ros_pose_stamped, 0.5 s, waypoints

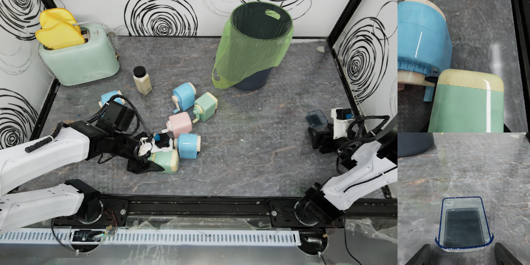R 277 -414 15, 87 20 -45, 21 -98 -3, 71. L 145 116 49, 1 -67 -74, -100 -3 2, 56. Camera -129 -1 703, 49 0 -87, 1 -100 0
right_pose: {position: {x: 0.2770, y: -0.4143, z: 0.0151}, orientation: {x: -0.848, y: -0.083, z: -0.519, w: 0.068}}
right_gripper: {position: 0.0714}
left_pose: {position: {x: 0.1445, y: 0.1157, z: 0.0492}, orientation: {x: 0.673, y: -0.647, z: 0.251, w: 0.256}}
left_gripper: {position: 0.0562}

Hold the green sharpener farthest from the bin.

right_pose: {position: {x: 0.2789, y: -0.4153, z: 0.0209}, orientation: {x: -0.841, y: -0.094, z: -0.529, w: 0.065}}
right_gripper: {position: 0.0721}
left_pose: {position: {x: 0.1444, y: 0.1178, z: 0.0461}, orientation: {x: 0.675, y: -0.649, z: 0.246, w: 0.250}}
left_gripper: {position: 0.0404}
